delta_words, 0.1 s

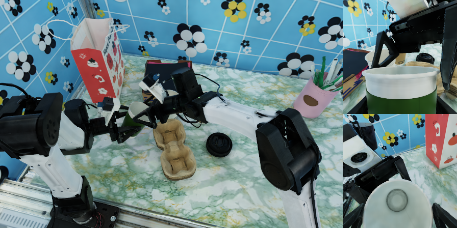R -100 580 452, -91 41 11, 25 30 92, 94. L -129 613 443, 95 8 30, 30 -2 -95, 79. Camera 728, -1 80 60, 100 1 0

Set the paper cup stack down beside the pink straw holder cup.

R tipaway 0 close 5 L right 0 tipaway 0 close 2
